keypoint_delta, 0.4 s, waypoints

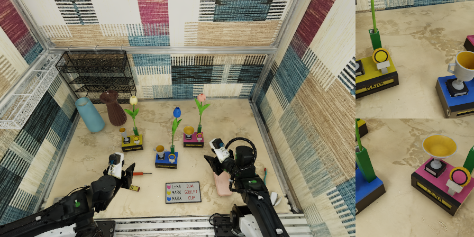R 135 722 376, -56 45 69, 77 -1 63, 45. L -215 707 322, 27 35 90, 96 -4 -28, 46. Camera 887, -1 78 62, 100 1 0

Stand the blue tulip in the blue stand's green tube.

R500500500497500497503500503 L483504495509513490502509498
